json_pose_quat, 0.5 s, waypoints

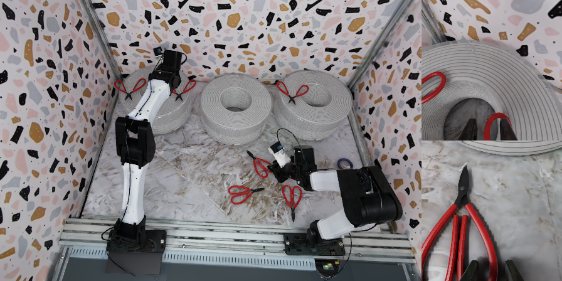R 303 -200 14, 54 43 -72, 61 -79 -1, 23. L 617 258 195, 73 35 -59, 44 -90 1, 21. Camera -147 48 931, 52 1 -85, 2 -100 0
{"right": {"position": [0.303, -0.200, 0.014], "rotation": [0.124, -0.879, -0.299, -0.351], "gripper": 0.023}, "left": {"position": [0.617, 0.258, 0.195], "rotation": [0.097, -0.870, -0.201, -0.440], "gripper": 0.021}}

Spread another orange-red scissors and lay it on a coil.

{"right": {"position": [0.307, -0.200, 0.013], "rotation": [0.120, -0.879, -0.294, -0.357], "gripper": 0.022}, "left": {"position": [0.612, 0.257, 0.198], "rotation": [0.103, -0.878, -0.196, -0.424], "gripper": 0.022}}
